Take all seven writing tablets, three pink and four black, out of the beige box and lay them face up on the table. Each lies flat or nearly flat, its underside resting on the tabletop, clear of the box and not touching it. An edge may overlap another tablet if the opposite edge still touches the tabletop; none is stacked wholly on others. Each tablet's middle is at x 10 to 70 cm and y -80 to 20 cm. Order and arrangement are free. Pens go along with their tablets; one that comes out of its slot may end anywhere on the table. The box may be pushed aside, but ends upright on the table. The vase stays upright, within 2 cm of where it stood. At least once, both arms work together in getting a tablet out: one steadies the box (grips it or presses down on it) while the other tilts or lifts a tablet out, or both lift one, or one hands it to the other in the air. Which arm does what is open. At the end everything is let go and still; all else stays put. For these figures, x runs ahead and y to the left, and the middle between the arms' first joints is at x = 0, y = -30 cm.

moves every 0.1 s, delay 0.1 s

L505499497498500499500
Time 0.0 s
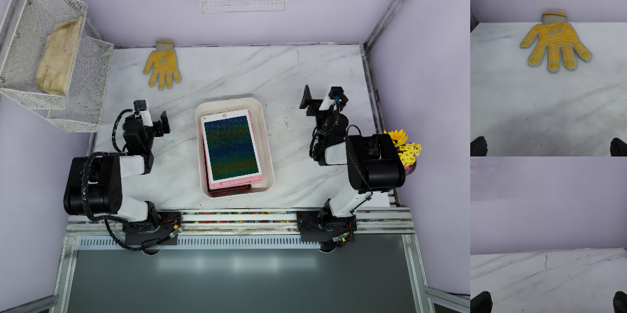C572 R570688377500499600600506500095 L417709363495541591600503504096

L511497494496500499500
L519494490492499497500
L524488487491498496500
L525487485489497496500
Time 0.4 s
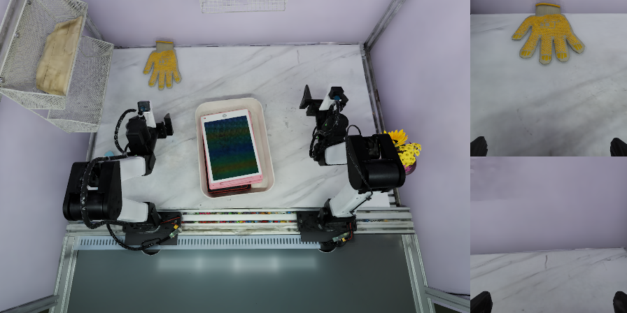C572 R570688377500499600600506500095 L422709360498546589600502502096

L524488483487496496500
L524491479485495496500
L523493476484495495500
L523493473483494496500
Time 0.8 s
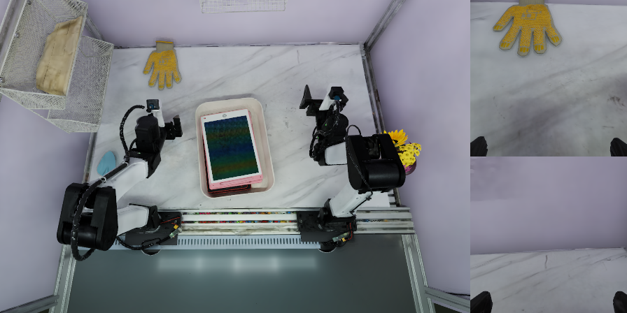C572 R570688377500499600600506500095 L432704355501555584600498501096

L523491470482494496500
L524489468482494496500
L523488466482493496500
L513493472486493498500
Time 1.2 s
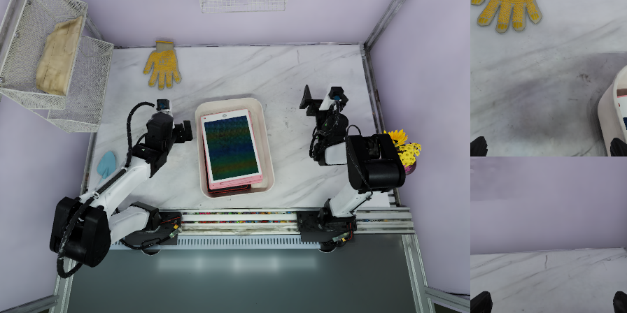C572 R570688377500499600600506500095 L443701348503568574600494501096

L512494471486493499500
L514493468486493499500
L514488473489494498500
L518487471489494498500
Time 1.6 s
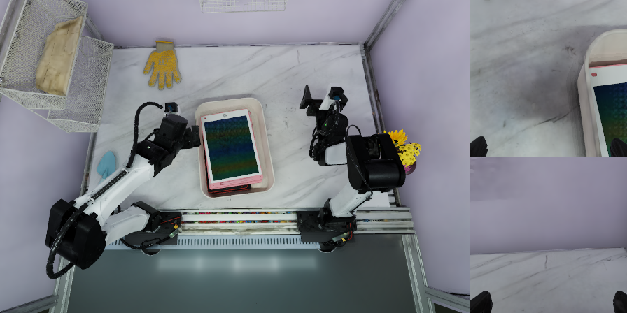C572 R570688377500499600600506500095 L453699338504578562600492503096

L517490468487494498500
L519491467486494499500
L512495475489494500500
L507502478490493501500
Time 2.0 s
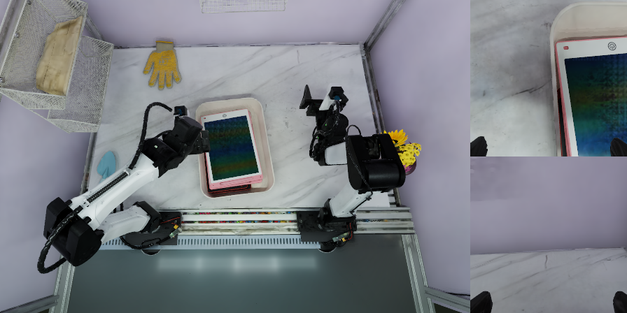C572 R570688377500499600600506500095 L460696331506584554599489505096

L504505479491494501500
L507504481492495501500
L507501485494496500500
L506499489495496500500
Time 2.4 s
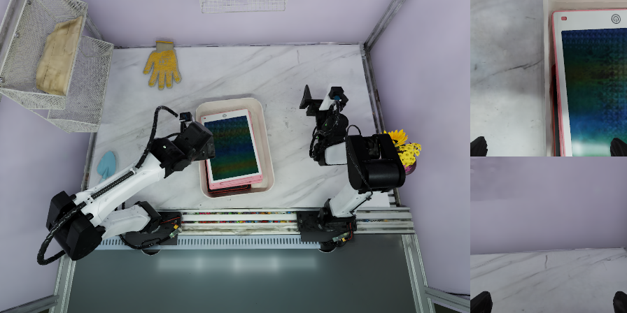C572 R570688377500499600600506500095 L463699324504589546599491509096

L503498492497497500500
L502499495498497500500
L500502497
L499504499
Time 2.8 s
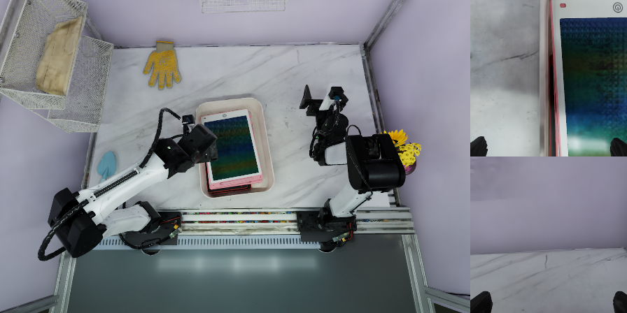C572 R570688377500499600600506500095 L464700322503590544599491511096

L499507499
L499509499
L498508498
L498504499
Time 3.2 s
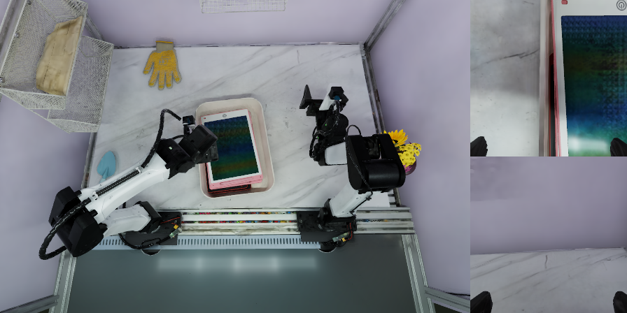C572 R570688377500499600600506500095 L464701322503590543599491512096

L499501499
hold
L498501499
L498501499
L498501499
L498501499
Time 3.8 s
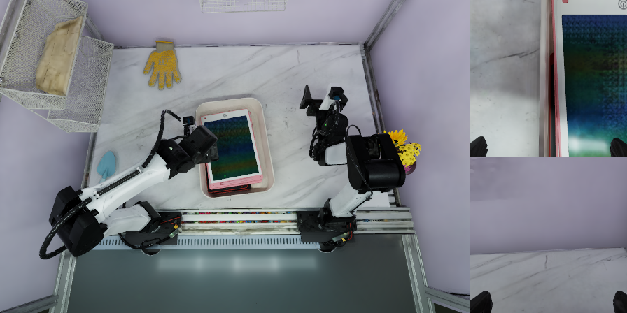C572 R570688377500499600600506500095 L464702322503590543599491512096

L499501499
L499501499
L499501499
L499501499
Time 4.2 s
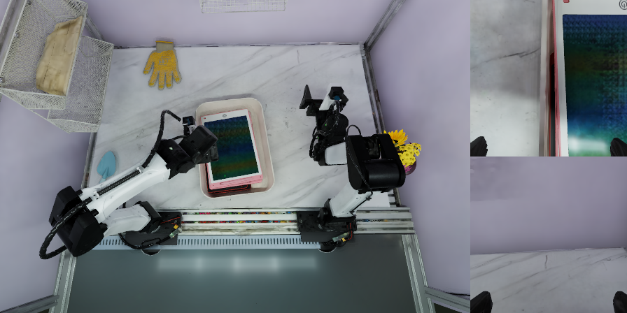C572 R570688376500499600600506500095 L464702322503590543599491513096

L499501499
hold
R497500499499500500500 L497513500500501500460
R494501499497499501500 L494525502500501500460
R492501498496499501500 L495527503500501500460
R490499498495499502500 L502520506502502498460
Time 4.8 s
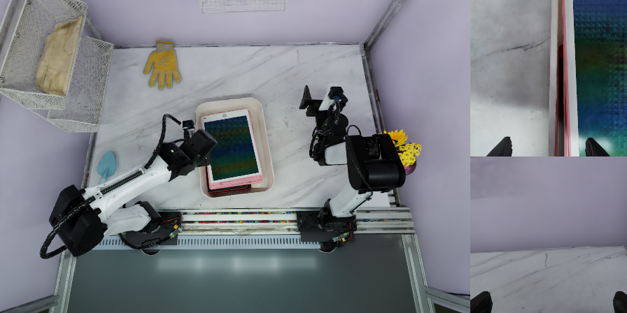C572 R570689376500501600600506500095 L462708320501591541599493513052

R487498497494499503500 L507507509503502497460
R486499496493499503500 L507501509503502496473
R485501496492500503500 L501500506502501500489
R486502497491500503500 L498501505
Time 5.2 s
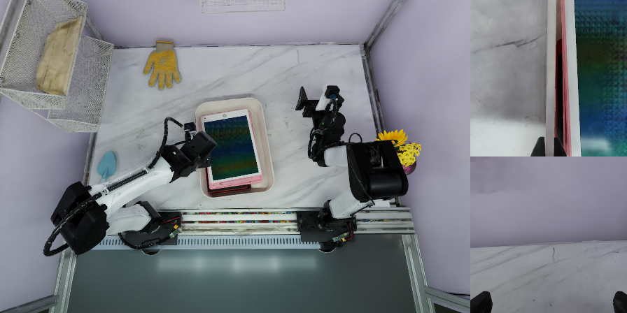C572 R565688375497506600600508503095 L464711321504591542599490512005

R486502497490500503500 L498501505
R486500498491500503500 L498500505
R485498498491500504500 L495501506503502495496
R485498497491500504500 L492502506503503489496
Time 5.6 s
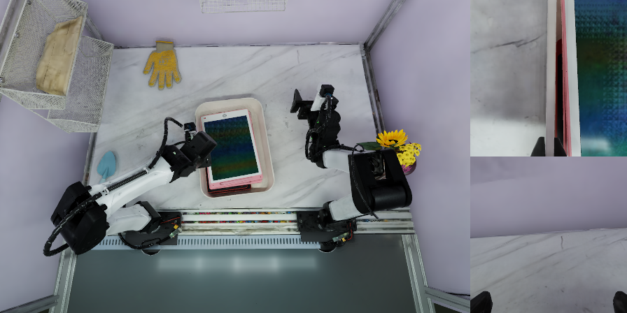C572 R560690373495515599599510504095 L464711321505591542599489512005

R485499496491500503500 L488504507504505484496
R485498496491500503500 L484505507503505482497
R485498496490500503500 L482507505502505480497
R485497495490500503500 L483509504501505477497
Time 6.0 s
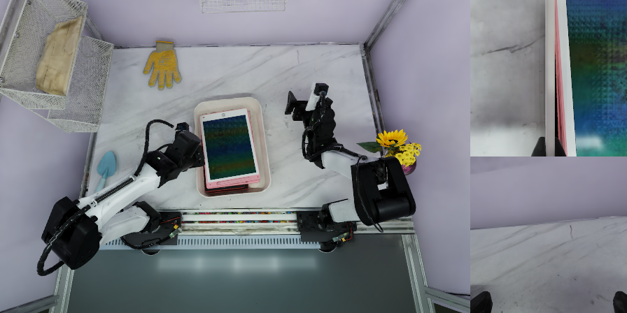C572 R555690372492524597599514505095 L461712322523587544596471507004

R485497494490501503500 L484510504501505476497
R485497493490501503500 L486510503501505475497
R485498493490501503500 L489510502500503477497
R485497493490501503500 L492510500500502478497
